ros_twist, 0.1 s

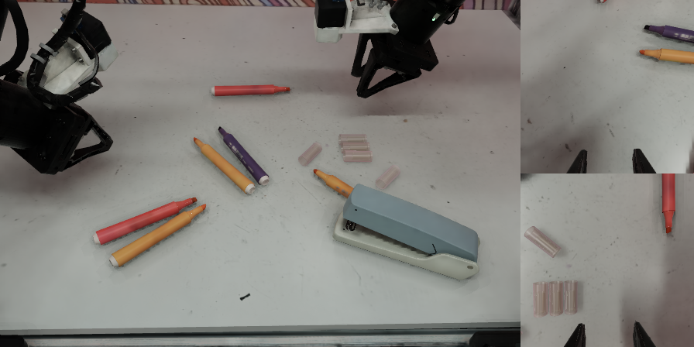R 350 -149 85, 14 37 -92, 99 2 17, 37. L 243 183 78, 59 -37 -72, -62 -77 -11, 31. Camera -142 9 411, 70 -4 -71, -2 -100 3

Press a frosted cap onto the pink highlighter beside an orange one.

right_twist: {linear: {x: -0.026, y: 0.067, z: 0.003}, angular: {x: -0.31, y: -0.11, z: 0.64}}
right_gripper: {position: 0.037}
left_twist: {linear: {x: -0.047, y: -0.052, z: 0.006}, angular: {x: 0.10, y: 0.08, z: -0.31}}
left_gripper: {position: 0.031}
